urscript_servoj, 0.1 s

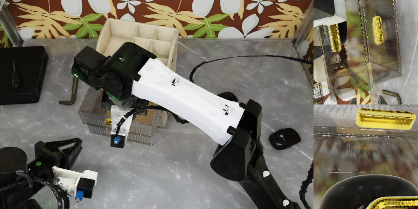R joints 61 129 139 -86 22 -115, 283 77 200, 42 1 -91, 13 99 7, 63. L joints -43 8 27 -41 -10 86, 162 191 200, 78 -50 -38, -32 20 -93, 20. Camera -125 4 779, 57 0 -82, 0 -100 0
servoj([1.0563, 2.2536, 2.4335, -1.5027, 0.3819, -2.0007]) # right
rq_move(88) # right
servoj([-0.7564, 0.1400, 0.4698, -0.7147, -0.1793, 1.4979]) # left
rq_move(201) # left

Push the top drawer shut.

servoj([1.0507, 2.2078, 2.4422, -1.5323, 0.3895, -2.0096]) # right
rq_move(101) # right
rq_move(202) # left
